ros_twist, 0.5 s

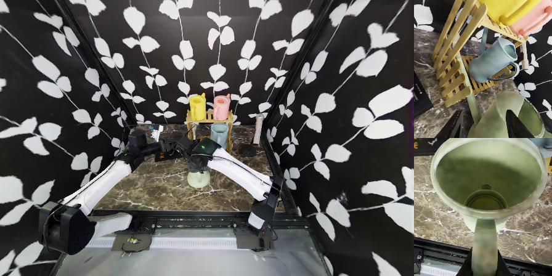R 229 -20 233, 30 10 -95, 18 -98 -5, 18. L 365 125 251, 60 -72 -35, -42 -65 63, 50. Camera -55 -58 799, 64 -1 -77, 0 -100 1

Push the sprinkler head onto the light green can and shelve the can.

right_twist: {linear: {x: 0.001, y: 0.001, z: -0.006}, angular: {x: 0.00, y: 0.03, z: 0.03}}
right_gripper: {position: 0.000}
left_twist: {linear: {x: 0.000, y: 0.000, z: 0.000}, angular: {x: 0.00, y: 0.00, z: 0.00}}
left_gripper: {position: 0.050}
